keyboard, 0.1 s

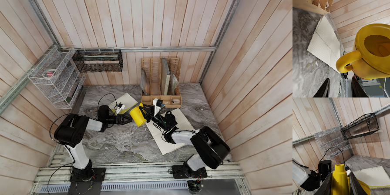R -30 619 439, -78 -23 58, 48 39 79, 30. L -118 767 432, 99 11 3, 11 -94 -33, 38. Camera 879, -1 77 64, 100 1 0

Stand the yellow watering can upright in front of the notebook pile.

R> x30 L> d4 f1
